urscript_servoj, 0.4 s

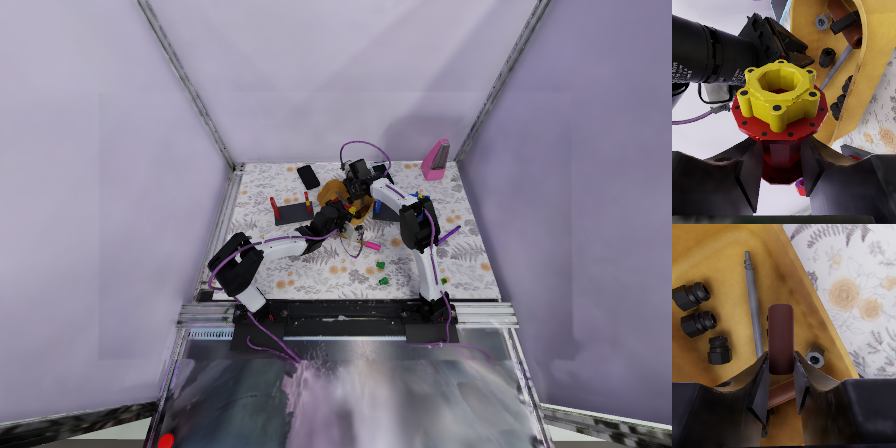R joints 28 129 106 -30 1 -3, 492 -46 72, 54 28 -80, 50 -86 4, 22. L joints -46 93 50 19 -11 85, 371 14 162, 75 -52 -40, -33 22 -92, 34. Camera -174 11 958, 51 2 -86, 1 -100 -2
servoj([0.4828, 2.2526, 1.8485, -0.5167, 0.0093, -0.0529]) # right
rq_move(192) # right
servoj([-0.8033, 1.6291, 0.8643, 0.3354, -0.1846, 1.4805]) # left
rq_move(156) # left

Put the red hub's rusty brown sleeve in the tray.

servoj([0.4877, 2.2609, 1.7766, -0.4562, 0.0253, -0.0448]) # right
rq_move(255) # right
rq_move(255) # left
